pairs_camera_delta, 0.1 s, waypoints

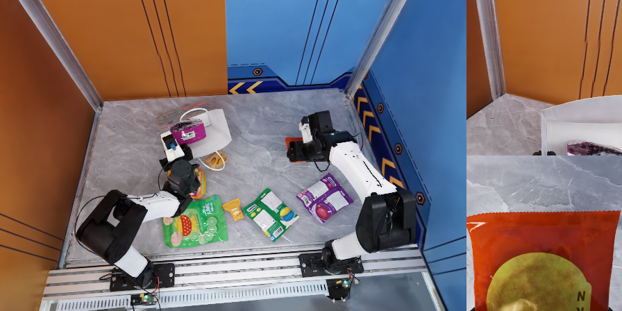R 235 -4 955, -17 13 98, 98 -2 18, 75. L -218 -50 889, -49 -77 41, 87 -42 25, 3. Camera 954, -1 -51 -86

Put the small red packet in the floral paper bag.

R: position x=-60 y=-35 z=-36 rotation rx=-1.3 ry=-4.8 rz=+23.2 grip=-2 | L: position x=+0 y=+0 z=-1 rotation rx=+0.2 ry=+0.1 rz=-0.2 grip=-3
